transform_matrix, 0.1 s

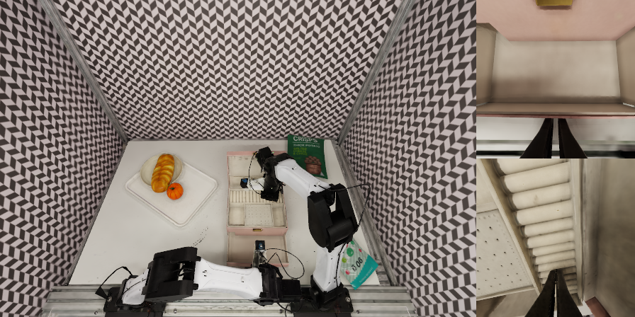R 352 -154 84, 7 3 -100, 98 -18 7, 0. L 91 -105 28, 52 0 -85, -1 -100 0, 6. Camera -104 -41 894, 63 1 -78, 0 -100 -1
right matrix: 0.174 0.982 0.072 0.352 0.984 -0.177 0.033 -0.154 0.045 0.065 -0.997 0.084; gripper: 0.000
left matrix: 0.853 -0.005 0.522 0.091 -0.007 -1.000 0.001 -0.105 0.522 -0.004 -0.853 0.028; gripper: 0.006

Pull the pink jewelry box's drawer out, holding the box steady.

right matrix: 0.183 0.982 0.048 0.350 0.983 -0.185 0.023 -0.157 0.031 0.043 -0.999 0.071
left matrix: 0.841 -0.013 0.541 0.094 -0.018 -1.000 0.005 -0.103 0.541 -0.014 -0.841 0.029; gripper: 0.000
